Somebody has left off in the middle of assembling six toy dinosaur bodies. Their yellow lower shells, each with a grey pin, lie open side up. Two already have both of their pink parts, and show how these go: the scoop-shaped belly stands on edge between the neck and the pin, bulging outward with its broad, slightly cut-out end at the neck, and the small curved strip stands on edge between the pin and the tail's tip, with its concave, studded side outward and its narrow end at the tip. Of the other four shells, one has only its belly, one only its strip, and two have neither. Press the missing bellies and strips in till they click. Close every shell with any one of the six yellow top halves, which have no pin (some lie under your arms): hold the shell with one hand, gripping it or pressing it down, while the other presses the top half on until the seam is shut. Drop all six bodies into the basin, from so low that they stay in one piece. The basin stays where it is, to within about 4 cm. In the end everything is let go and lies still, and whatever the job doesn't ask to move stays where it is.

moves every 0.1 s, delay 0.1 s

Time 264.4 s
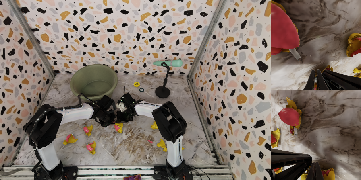C549 R475713364441581501577556532001 L473714364539591516581459542003

R505505492497500498500 L497500505
R505505493497499498500 L497500504
R505505493497499498500 L497500504
R504505493497499498500 L497500504
R504504493497499498500 L497500504
R504504493497499498500 L498500504
R504504493497499498500 L498500504
R504504494497499498500 L498500504
R504504494497499498500 L498500504
R504504493497499498500 L498500504
R503503494497499499500 L499499504
R503503494 L499499504
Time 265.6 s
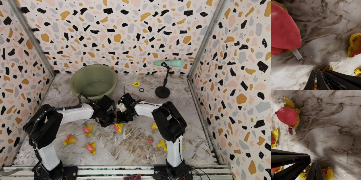C549 R475713364441581501577555532001 L472714364538591516581459542003

R503503493497499499500 L500499504
R503503493497499499500 L500499504
R503503493497499499500 L500499504
R503503493497499499500 L500499504
R503503493497499499500 L500499504
R504502493497499498500 L500499504
R504502493496498498500 L500499504
R505498496496498498500 L500499504
R505495499496498498500 L500499504
R508491499497499498500 L500499504
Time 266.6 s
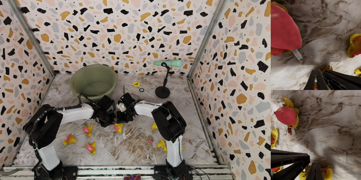C549 R475713364442582500578555531001 L472714364538591516581459542003

R511486499498499498500 L500499503
R513482496500499499500 L499499502
R516477493500500499500 L498500501
R515475493501500499500 L498500500
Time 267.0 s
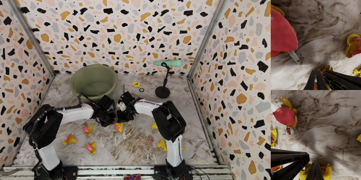C549 R477712365445583499579553531001 L473714365539591517581458541003

R512476493 L498500500
R505482498502499502500 L503499496
R495480511508499507500 L509501483494504497498
R486473525514499511500 L511504474490506497498
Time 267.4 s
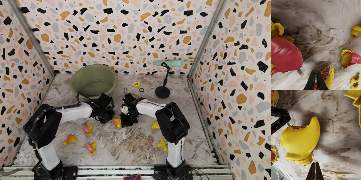C549 R485713355454588488585547524001 L469713372534590528579456543003

R482471530516499513500 L509505474490506498498
R480470532517499514500 L506505476490506498498
R480470533517500514500 L503504480491504499498
R480471533517500513500 L501503487494503499498
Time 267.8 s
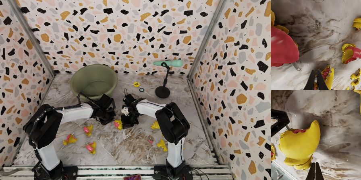C549 R485713354455588487585547524001 L471713369536590523580457542003

R481475530515500512500 L500502492496502499498
R483482526513500510500 L500501496
R487489521510500507500
R492494516507501505500
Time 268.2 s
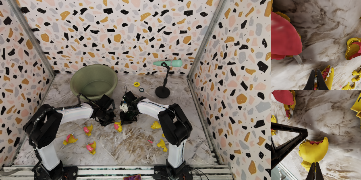C549 R482707358449586493581551529001 L471714366538591518580458543003

R494495512505501503500
R496497509503501502500
R498498505
hold
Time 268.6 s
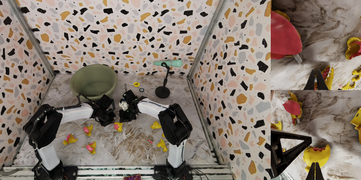C549 R480706362445584498579552532001 L472714366538591518580458543003

R501502499
R501502499
R501502499
R501502499
R501502499
R501502499
R501502499
R501502499
R501502499
R502503495498499500500
R503503492497498501500
R505505490496498501500
R508508489496498501500
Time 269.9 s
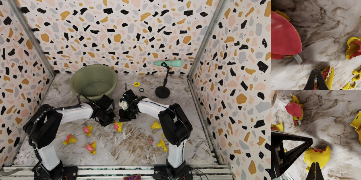C549 R480705362444583499579553532001 L472714365538591518580458542003

R507512488496498500500
R504513489497498500500
R499512492
R496514494
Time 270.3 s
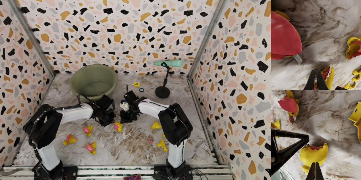C549 R481707361445583496579554530001 L472714365538591518580458542003

R495517494
R495520494500498500500
R496522493499498498500
R496523492499497498500
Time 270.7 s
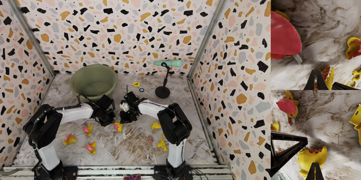C549 R481709361444583497578554531001 L471714365538591518580458542003

R496521491498497498500
R498521490498498497500 L502499501
R499518490498498497500 L503498501
R500518489498498497500 L503498501
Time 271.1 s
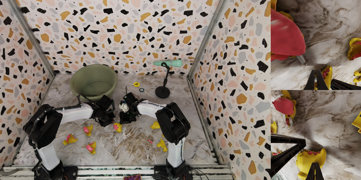C549 R480711361444583497578554531001 L471714365537591518581459543003

R500517489497498497500 L502498501
R500517489497498497500 L502498502
R500517489497498497500 L502498502
R500517489497498497500 L503498501
R500516489497498497500 L503498501
R501515490497498497500 L503498502
R501515490497498497500 L503498502
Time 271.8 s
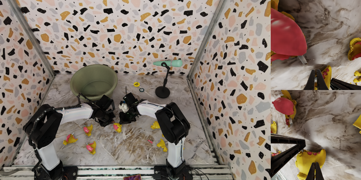C549 R480712361443582498578554532001 L470714365537591518581459543003

R502515490497498497500 L503498502
R502515490497498497500 L503498502
R502515490497498497500 L503498502
R502515490497498497500 L503498502
R502515490497498497500 L503498502
R502515490497498497500 L503498502
R502515490497499496500 L503498502
R502514490497498496500 L503498502
R503512489496498496500 L503498502
R504510488495498496500 L503498502
R506505492495499496500 L503498502
R508499497496500495500 L503498502
R511491497499501495500 L503498502
R513483499501502495500 L502498503
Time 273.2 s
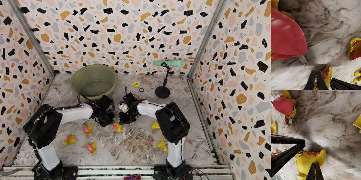C549 R480711361444583497578554532001 L471714365537591517580459543003

R513481499503502496500 L501499502
R512478499503501497500
R509482498 L496502501
R506486498 L494504499500498503498
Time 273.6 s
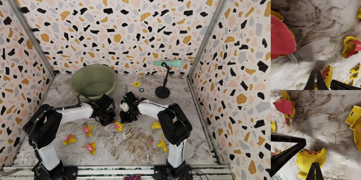C549 R482709362447585500581550532001 L473713366540590518579456542003

R505488499 L493505498499498504498
R504488500 L493505498499499504498
R503487501 L493505497499499504498
R503487501 L494505497499499503498
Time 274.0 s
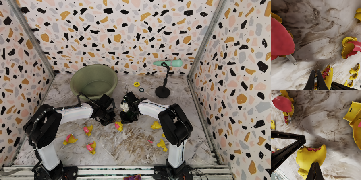C549 R483709361448586499581549531001 L473712367540590519579456542003

R501487502 L494505496498499503498
R500489503503500501500 L495505496498499502498
R499492504 L495505495498500502498
R500497503 L496505495498500502498
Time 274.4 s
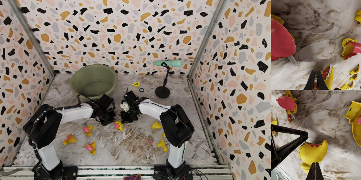C549 R483706360448585499581549532001 L473712367540590520579456542003

L496504495498500502498
L496504495
L497504496
L498503496
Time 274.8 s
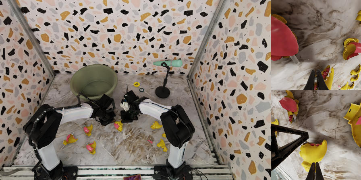C549 R483706360448585500581549532001 L472713367539590519580457542003

L498503497
L498503497
L499502498
hold
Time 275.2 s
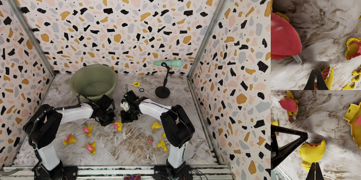C549 R483706360448586500581549532001 L471714366538591518580458543003

hold
hold
R498502499493496500500
R498503497485491499500
R496507493476486498500
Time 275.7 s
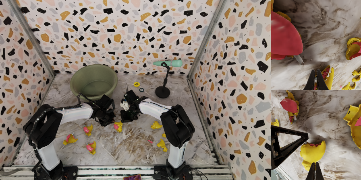C549 R482704362448585499580550533001 L471714366538591518580458543003

R499515483468482496500
R502519474471485496500
R505517470477490497500
R505514471484494498500
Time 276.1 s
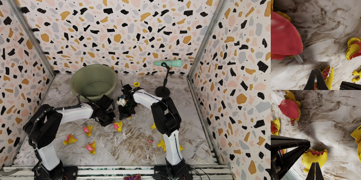C549 R480707365451584478577554534001 L471714366538591518580458543003

R500513479489497499500
R498515484491498499500
R497518484491498499500
R498521484491498498500
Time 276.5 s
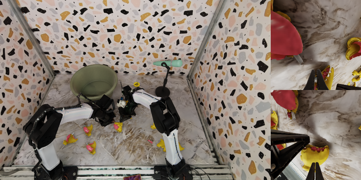C549 R480708362452583473576555533001 L471714366538591518580458543003

R498523483491498497500
R498525481491497497500
R498527479491497496500
R499528478491496496500
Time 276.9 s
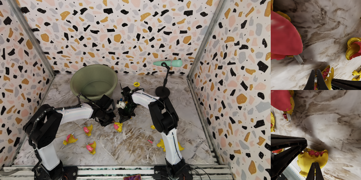C549 R480710362452583472576555533001 L471714366537591518580458543003

R500530476491496495500
R502528477491497495500 L502498502
R502525478491497495500 L503498503
R504516481491498496500 L503497503
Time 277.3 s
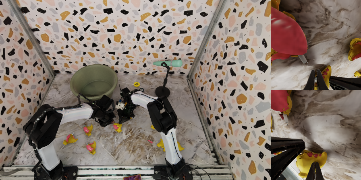C549 R479712362452583471576555534001 L470714365536592518581460544003

R505508484492499497500 L503498503
R506500486492500498500 L503498503
R508492488493501499500 L503498502
R510486489493500499500 L503498502
R511482488493500499500 L503498502
R510481489494499500500
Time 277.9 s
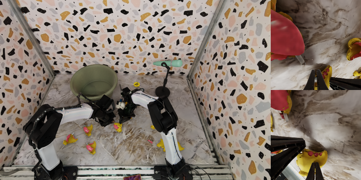C549 R480711362453583471576555533001 L471714366538591519580458543003

R509482490494499500500 L498501497
R506486490495499500500 L497502496
R504491490495499500500 L497502496
R503494488495499500500 L497502496
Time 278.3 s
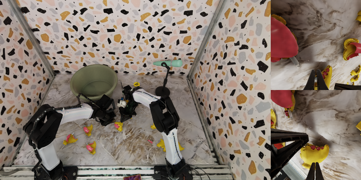C549 R482708362453583470577555533001 L472713367539590520579456542003

R502494489495499500500 L497502497
R502494490495499500500 L497501498
R502494490495499501500 L498500499
R501495491496500501500
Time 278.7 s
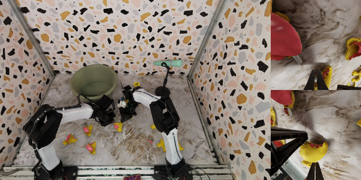C549 R482707361453583469577555532001 L471714366538591519580458543003

R500496494497500501500
R500498496
R501501497
R501502499
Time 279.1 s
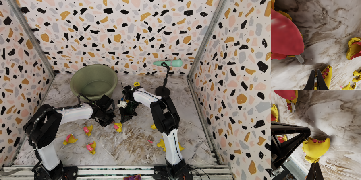C549 R482706360453581467576557531001 L471714365537591518580459543003

R501502500
R501502500
R501502500
R501502500
R501502500
R501502500
R500502500
R500502499
R500502499
R503499498499500499500
R506496497498499498500
R510492504500502496500 L498498497499500501498
R512487512503505495500 L496496494497500502498
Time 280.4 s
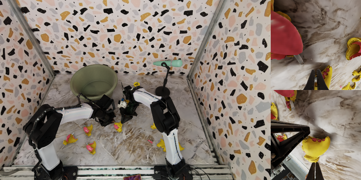C549 R483705359453581465577557530001 L471714366537591518580458543003

R526487514506514489500 L494487492497501503498
R540487512508522482500 L492478490497501503498
R563493499509533475540 L487462485497502503498
R578501492510541470540 L481451479498503503498
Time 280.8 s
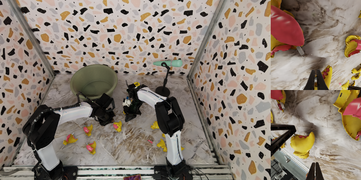C549 R491702360457586473585549521011 L470709364536592516581460544003

R587508488512547468529 L474437473499504503498
R588510491514551468509 L468430469499505503498
R586511495517552469505 L463425473500506503498
R586510496519553471500 L461426477500507503498
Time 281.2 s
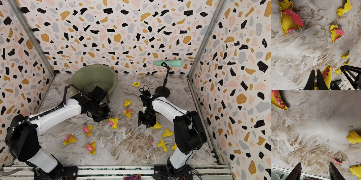C549 R515703352475596491597525491049 L467690360538591519581458540003

R582509495519550474500 L461429489503508502498
R578508493519547476500 L463431498505509502498
R561506496516537481500 L464443524509509502498
R546504499512528485500 L467454544513509502498
